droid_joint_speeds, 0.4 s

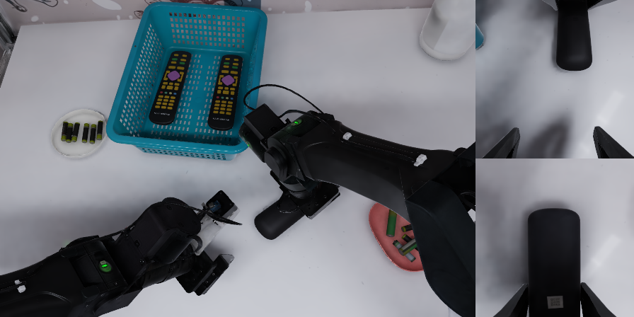R joints 40 116 79 -52 20 90, 318 -114 22, 20 -25 -95, -78 -63 0, 49. L joints -50 77 30 -4 -2 -2, 210 56 54, 43 -46 -78, -75 -67 -1, 71. Camera 10 -15 724, 47 4 -88, 3 -100 -3

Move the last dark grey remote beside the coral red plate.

[0.01, 0.01, 0.02, -0.02, 0.00, 0.02, 0.93, -0.07, 0.05, -0.12, 0.23, 0.00, 0.00, 0.18]
